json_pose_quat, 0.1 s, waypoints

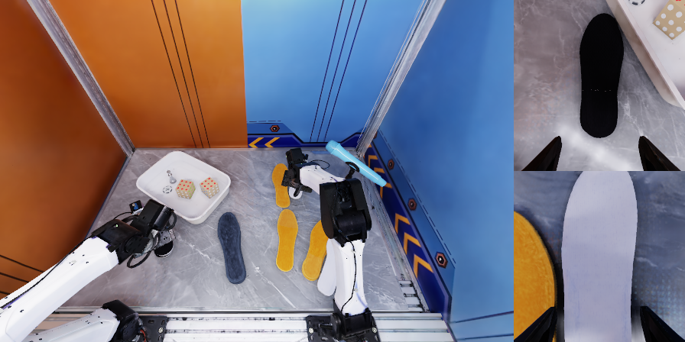R 521 -238 22, 47 -15 -87, -31 -95 0, 76. L 236 265 118, 44 26 -86, 51 -86 0, 76. Camera -61 -64 788, 65 0 -76, 0 -100 -1
{"right": {"position": [0.521, -0.238, 0.022], "rotation": [0.040, 0.955, -0.150, 0.251], "gripper": 0.076}, "left": {"position": [0.236, 0.265, 0.118], "rotation": [0.072, -0.930, -0.255, -0.256], "gripper": 0.076}}

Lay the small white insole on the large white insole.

{"right": {"position": [0.514, -0.239, 0.004], "rotation": [0.046, 0.957, -0.150, 0.245]}, "left": {"position": [0.236, 0.266, 0.117], "rotation": [0.073, -0.929, -0.258, -0.256], "gripper": 0.077}}
